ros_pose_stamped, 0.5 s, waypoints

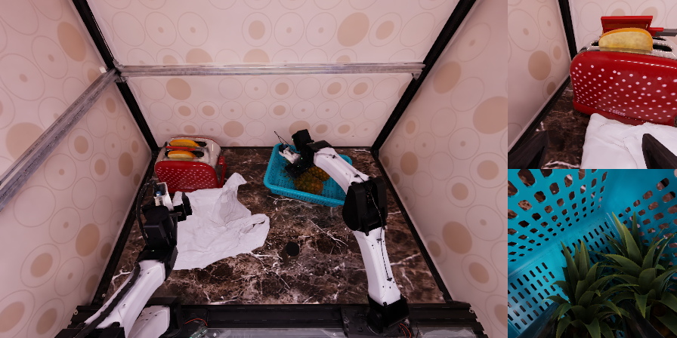R 545 -119 67, 39 12 -91, 64 -75 17, 56. L 338 351 172, 93 27 -26, 26 -96 -6, 89. Camera -53 64 796, 64 0 -77, -1 -100 0
right_pose: {position: {x: 0.5454, y: -0.1193, z: 0.0665}, orientation: {x: 0.912, y: 0.354, z: 0.207, w: 0.015}}
right_gripper: {position: 0.0558}
left_pose: {position: {x: 0.3382, y: 0.3515, z: 0.1721}, orientation: {x: -0.788, y: -0.086, z: -0.601, w: 0.103}}
left_gripper: {position: 0.0886}

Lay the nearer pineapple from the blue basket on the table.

right_pose: {position: {x: 0.5595, y: -0.1114, z: 0.0425}, orientation: {x: 0.913, y: 0.344, z: 0.217, w: 0.023}}
right_gripper: {position: 0.0521}
left_pose: {position: {x: 0.3383, y: 0.3515, z: 0.1722}, orientation: {x: -0.788, y: -0.086, z: -0.601, w: 0.103}}
